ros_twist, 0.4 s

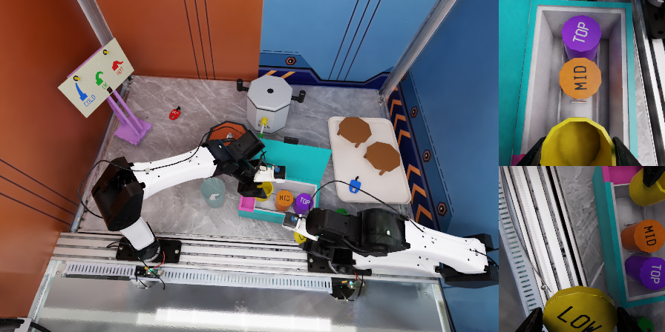R 41 -167 179, 19 38 -90, 96 -26 9, 58. L 194 -51 130, -6 -58 -81, -100 8 1, 56. Camera -141 -9 913, 46 1 -89, 6 -100 2

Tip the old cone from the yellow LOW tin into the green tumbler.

right_twist: {linear: {x: 0.000, y: 0.000, z: 0.000}, angular: {x: 0.00, y: 0.00, z: 0.00}}
right_gripper: {position: 0.055}
left_twist: {linear: {x: 0.001, y: 0.000, z: 0.001}, angular: {x: 0.00, y: -0.01, z: 0.00}}
left_gripper: {position: 0.050}
